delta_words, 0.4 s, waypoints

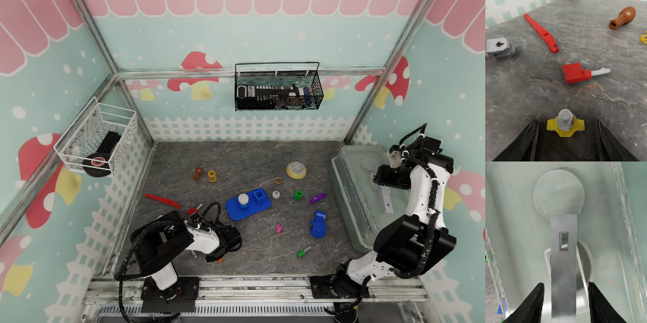R 528 650 431, 9 92 39, 97 0 -23, 46. L -187 868 339, -52 51 69, 79 0 61, 60. Camera 883, 0 78 63, 100 0 0

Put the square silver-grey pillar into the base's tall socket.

R tipright 1 close 3 L cw 1 close 3
